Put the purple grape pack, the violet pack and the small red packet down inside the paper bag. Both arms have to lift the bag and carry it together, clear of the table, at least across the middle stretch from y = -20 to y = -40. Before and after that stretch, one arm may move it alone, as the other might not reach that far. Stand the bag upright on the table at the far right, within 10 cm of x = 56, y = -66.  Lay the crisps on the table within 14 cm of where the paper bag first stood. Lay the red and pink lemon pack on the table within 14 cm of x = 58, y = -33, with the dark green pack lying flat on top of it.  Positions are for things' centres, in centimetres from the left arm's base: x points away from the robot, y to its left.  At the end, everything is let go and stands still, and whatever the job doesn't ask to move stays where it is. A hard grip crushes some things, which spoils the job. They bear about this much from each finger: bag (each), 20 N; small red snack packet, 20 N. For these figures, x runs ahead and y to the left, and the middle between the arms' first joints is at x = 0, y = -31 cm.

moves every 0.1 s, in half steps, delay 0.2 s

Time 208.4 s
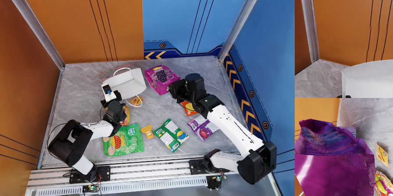C559 R522666372447555564522582448012 L443679382451495587587499549003

R433488448458502477500
R445510455460502474500
R455520460462502473500
R473524470472504476500
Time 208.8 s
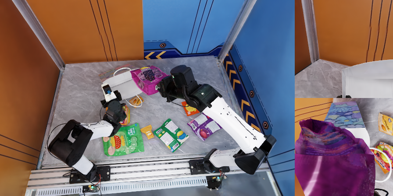C559 R507653363445564553527574438012 L443679382451495587587499549003

R467518473474502477500
R458514473474500477500
R459512480479500480500
R471536496483502482500
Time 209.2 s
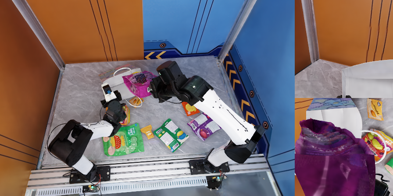C559 R498649359447572544532565431012 L443679382451495587587499549003

R490558510484504480500
R489570528487506482500
R483572541491504486500
R477572547492504489500
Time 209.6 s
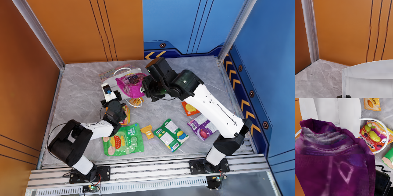C559 R493651358449577539536560428012 L443679382451495587587499549003

R475572555495504493500
R470580561496502491500
R467584562496500491500
R465586565498498490500
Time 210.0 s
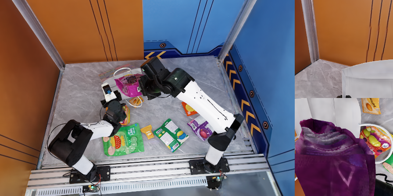C559 R489658364451578538535558426012 L443679382451495587587499549003

R465588565498498490500
R464586567501496489500
R464584567501496489500
R465576565503494490500
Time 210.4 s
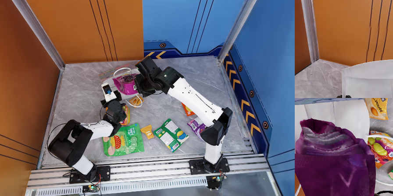C559 R484668373452580537536556426012 L443679382451495587587499549003

R471562559505494491500
R475552550506494492500
R486536535506496494500
R488536530504496493500
